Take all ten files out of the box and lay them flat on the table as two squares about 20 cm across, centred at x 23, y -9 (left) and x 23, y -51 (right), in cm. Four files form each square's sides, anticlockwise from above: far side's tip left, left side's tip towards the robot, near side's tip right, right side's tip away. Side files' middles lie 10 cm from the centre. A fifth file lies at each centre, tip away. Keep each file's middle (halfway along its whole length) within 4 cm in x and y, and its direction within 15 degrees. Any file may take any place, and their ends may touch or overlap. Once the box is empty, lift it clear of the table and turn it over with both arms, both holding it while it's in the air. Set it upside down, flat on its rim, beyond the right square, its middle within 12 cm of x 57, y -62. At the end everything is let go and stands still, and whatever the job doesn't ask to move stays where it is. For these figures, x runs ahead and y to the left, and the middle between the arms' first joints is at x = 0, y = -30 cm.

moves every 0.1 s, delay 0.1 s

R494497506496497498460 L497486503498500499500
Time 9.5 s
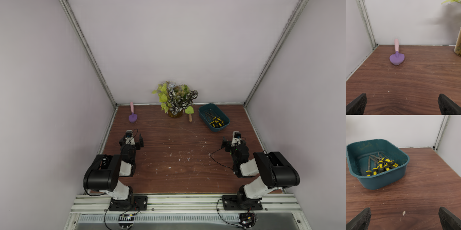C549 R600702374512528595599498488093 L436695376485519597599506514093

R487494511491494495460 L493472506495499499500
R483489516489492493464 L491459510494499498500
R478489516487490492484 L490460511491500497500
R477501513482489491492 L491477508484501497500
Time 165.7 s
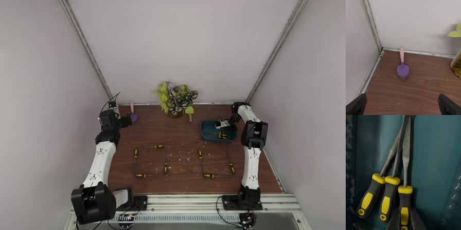C549 R599720395477596486496514599014 L426655386486543589599499515093

R509455499503500470490
R511454499506500471490
R513454499507500473490
R516456499508501476490
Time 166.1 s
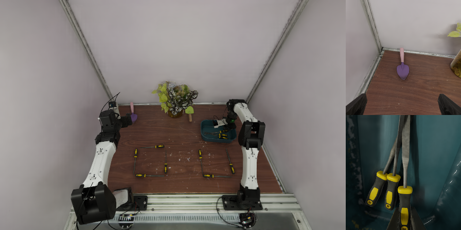C549 R598714395496599486498514599014 L426655386486543589599499515093

R519457499509502477490
R529451500513505482490
R536444501517507486490
R530429502521506490490
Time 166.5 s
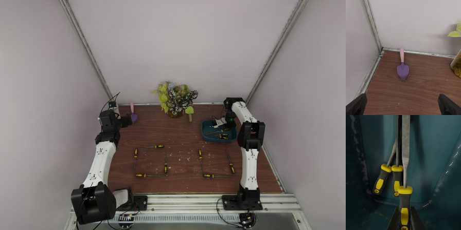C549 R601709394511599489500511599014 L426655386486543589599499515093

R520415504524504493490
R510428504520502495490
R498443492515504497490
R489456481510507498490
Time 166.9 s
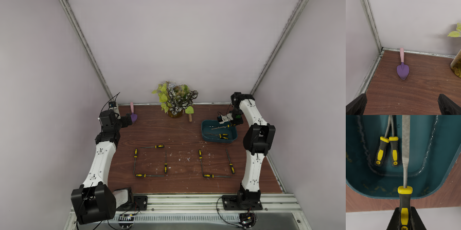C549 R607694394516599503505496600014 L426655386486543589599499515093

R482467469507514499490
R477470465507519500490
R476474463507523500490
R477477464507525500490
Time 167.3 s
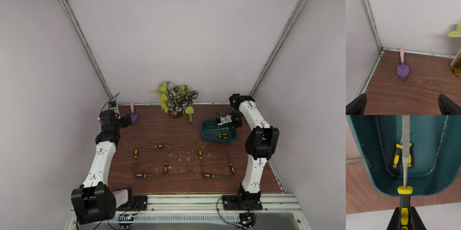C549 R603691386516599500514497599014 L426655386486543589599499515093

R477479464508526499490
R476481465509527499490
R476481465512526500490
R477481467515526500490
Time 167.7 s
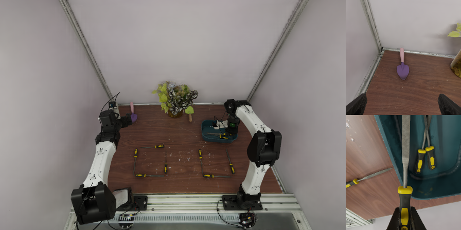C549 R594691371517598494539499592014 L426655386486543589599499515093

R478482468517526501490
R477482471519525502490
R476484473519524503490
R475486473519523504490
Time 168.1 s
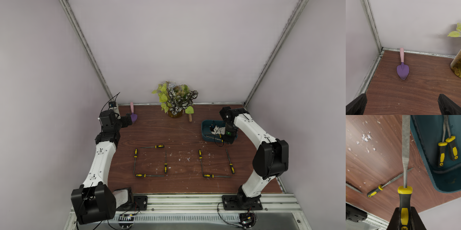C549 R587691358517598496558493581014 L426655386486543589599499515093

R475488473518522506490
R474489472517522507490
R474489473517521508490
R473489473517520508490
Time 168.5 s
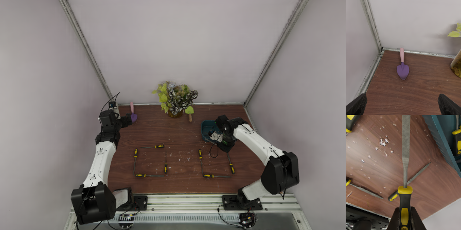C549 R580692346516599502572487568014 L426655386486543589599499515093

R474491472516519509490
R475492472515518510490
R478499473514518511490
R479505475514519512490
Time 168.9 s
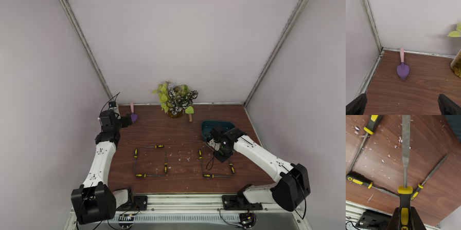C549 R573693335513599507580485558014 L426655386486543589599499515093

R485515481513522513490
R488521488513526514490
R492524497513529514490
R492524503514530514490
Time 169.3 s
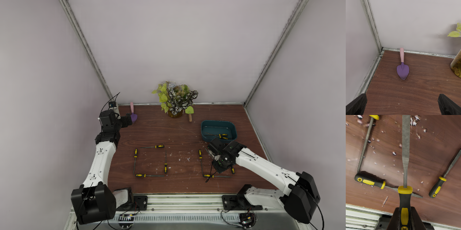C549 R571702323509599509591488540014 L426655386486543589599499515093

R492521508514529514490
R491516511514526514490
R489510513514522513490
R489506514513515512490
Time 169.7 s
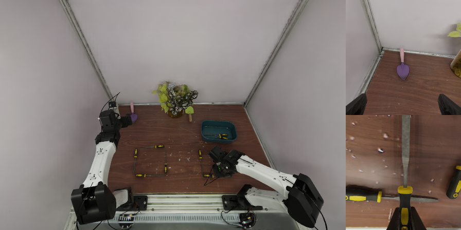C549 R572713320508599511599491514014 L426655386486543589599499515093

R489504513512510510490
R490502512511506509490
R491500512510504508490
R491498512510502507490
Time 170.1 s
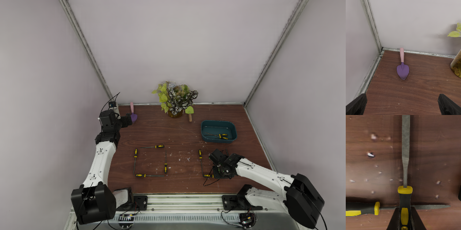C549 R572718319505599513600494503014 L426655386486543589599499515093

R491498512509502506490
R492500510509501506490
R493500509508501505490
R494499509507501505490
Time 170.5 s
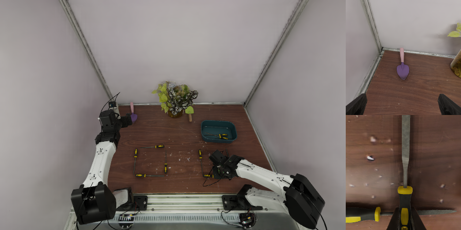C549 R572720320504599515600496501014 L426655386486543589599499515093

R494496509507500504490
R495496508506500504490
R495496508506500504490
R495496508506500504490
R495496507506500504490
R495496507506500503490
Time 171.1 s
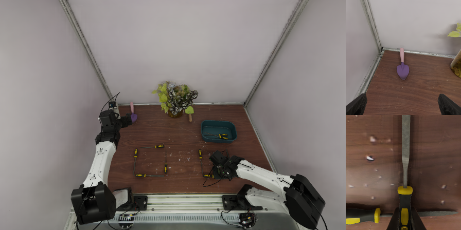C549 R572720320503599516600497501014 L426655386486543589599499515093

R495496507506500503490
R495496508506500503490
R495496508506500503525
R495496508506500503525
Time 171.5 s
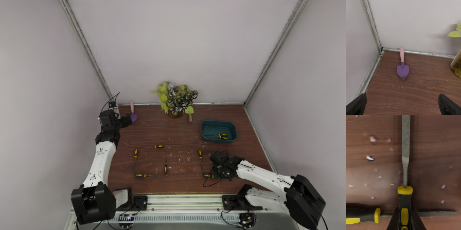C549 R572720320503599516600497501016 L426655386486543589599499515093

R494496508505500503520
R491497506504500505500
R494496505504500504500
R497496504503500502500
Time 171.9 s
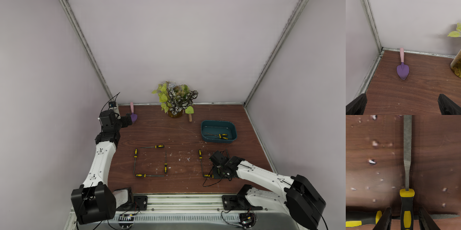C549 R571721321501598518600498501037 L426655386486543589599499515093

R499481501502499501500
R500466499501497499500
R501454501500489497500
R504451501498482495500
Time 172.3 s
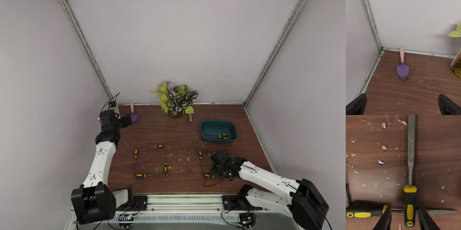C549 R570717321499598521600501501037 L426655386486543589599499515093

R512457505495479491500
R517462509494479489500
R521471518493481489500
R521479524493481490500
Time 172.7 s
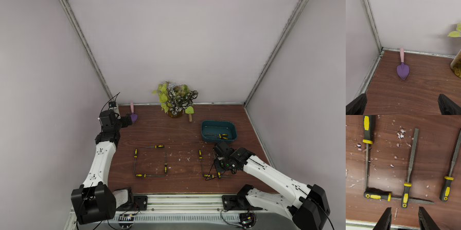C549 R570700327498598522598498518037 L426655386486543589599499515093

R521488530493481491500
R518493533493480493500
R517496536494478494500
R516497538495477495500
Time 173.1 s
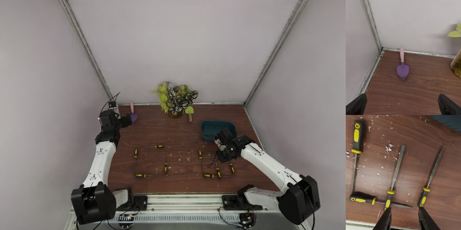C549 R577697337504599516595491531037 L426655386486543589599499515093

R515496540496476497500
R514496542496475497500
R514497543497474498500
R514498543497472498500
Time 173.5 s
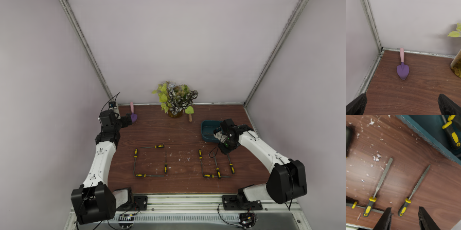C549 R582697350505599511587490549037 L426655386486543589599499515093

R515500541497472499500
R515501542497471499500
R515502541496470499500
R515503541496469499500
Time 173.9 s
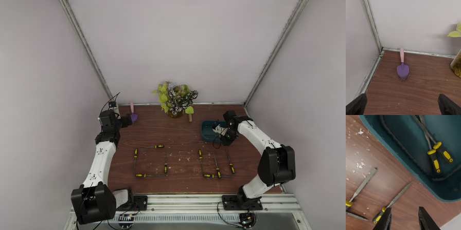C549 R586697362505599510574490566037 L426655386486543589599499515093

R515504540496469500500
R515505536495469500500
R510505521495477500500
R509505517495478500500
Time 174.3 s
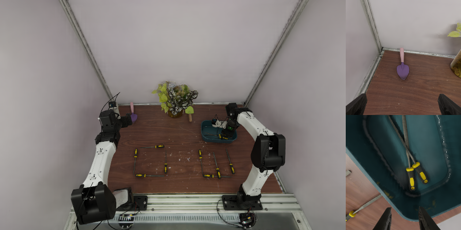C549 R591698379504599511551489585037 L426655386486543589599499515093

R509506515495479501500
R510505519495480501500
R509506512495485501500
R507506506494487501500
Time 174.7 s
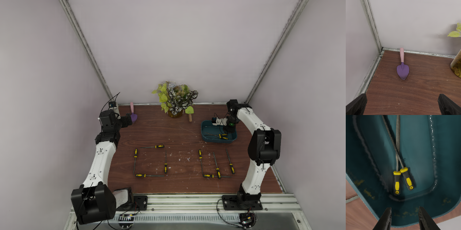C549 R594699386503599511535489593037 L426655386486543589599499515093

R505506504494488501500
R506505506495489502500
R506506505495491502500
R506506503495492502500
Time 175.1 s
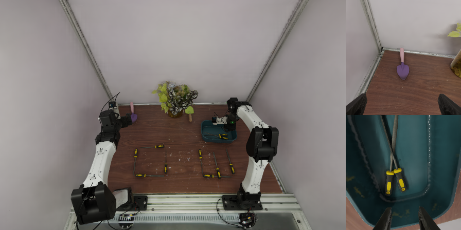C549 R595700390502599510524490596037 L426655386486543589599499515093

R506506503495492501500
R505506502495492501500
R505507502495493501500
R505506499495495502500
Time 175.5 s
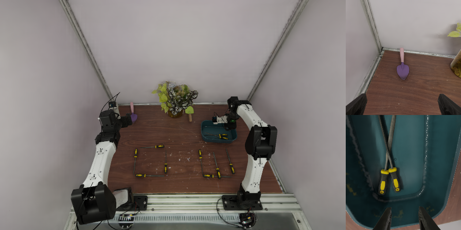C549 R596700393502599510518490598037 L426655386486543589599499515093

R504506497495497502500
R504505495495498502500
R503505495495499502500
R503505495495499502500
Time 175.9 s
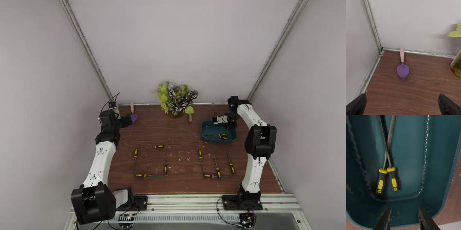C549 R596700393501600510515490598037 L426655386486543589599499515093

R503505495495499502500
R502505495496499501500
R501503496497500501500
R500501498
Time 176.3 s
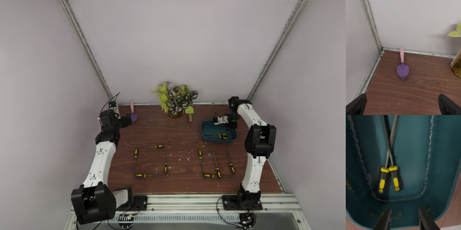C549 R597701393500600506514494599037 L426655386486543589599499515093

hold
hold
hold
R504513500495496499489
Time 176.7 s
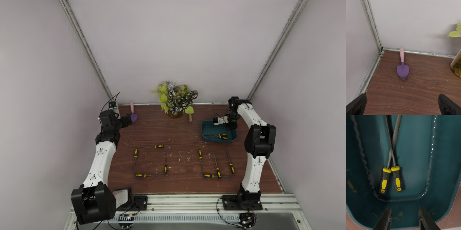C549 R597702392500600505514495599037 L426655386486543589599499515093

R508526499491493499489
R507525499491493499493
R506526494491494499500
R503520493494494498500
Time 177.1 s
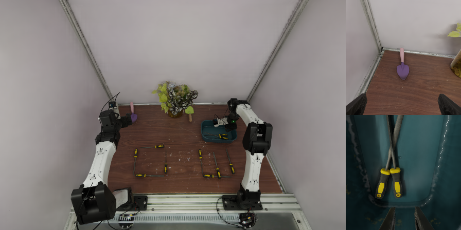C549 R599709393499600498510502599027 L426655386486543589599499515093

R502518495496494498500
R502516496496495498500
R502518495496497498500
R502518494495498498500
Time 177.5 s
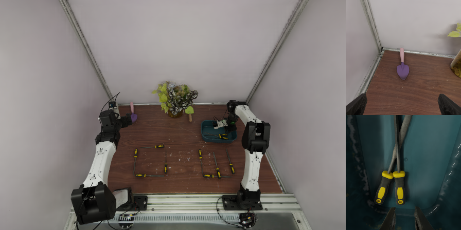C549 R599713392499600494505507600027 L426655386486543589599499515093

R502516495496499498500
R502515495496499498500
R502514495496499498500
R502513495497499498500
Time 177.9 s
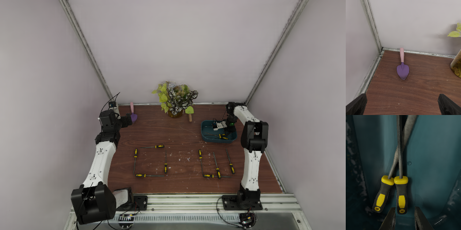C549 R599717391499599490504510599027 L426655386486543589599499515093

R502513495497499498500
R502511495497499498500
R502510495497499498500
R502509495498500498500
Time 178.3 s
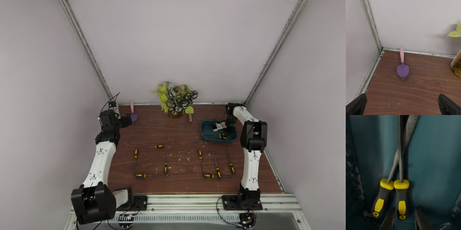C549 R599719391499599488504512599027 L426655386486543589599499515093

R502506496
R502505496
R502504496
R502504496
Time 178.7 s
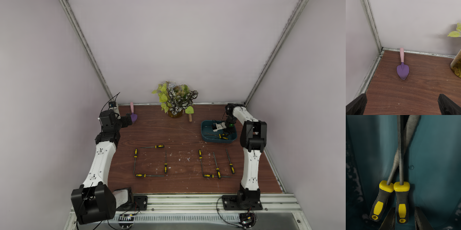C549 R599720390499599488504512599027 L426655386486543589599499515093

R502503496
R502501498
R502501498
R502501498499500499474
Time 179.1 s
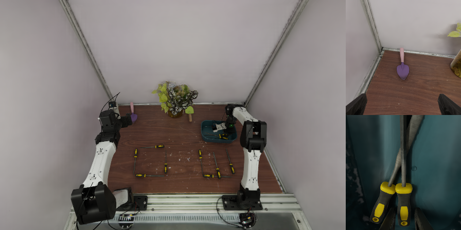C549 R599721390499599487504513599026 L426655386486543589599499515093

R501501498499500499474
R500500498499500499487
R500500498499500499487
R501500498499500500487
R501500498
R500500498
R500500498
R500500498
R500500498
R500500498
R500500498
R500500498
R500500498
R500500498
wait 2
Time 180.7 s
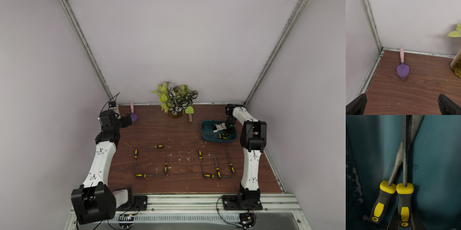C549 R599721390500599487504513599014 L426655386486543589599499515093

hold
R500477501
R500454503
R499440506506506499490
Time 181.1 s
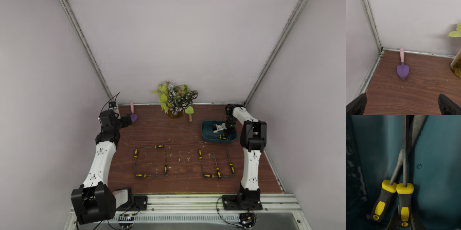C549 R599719389501599484504516599014 L426655386486543589599499515093

R499438508512512499490
R492444498512517499490
R485441498514520499490
R474450495512519500490
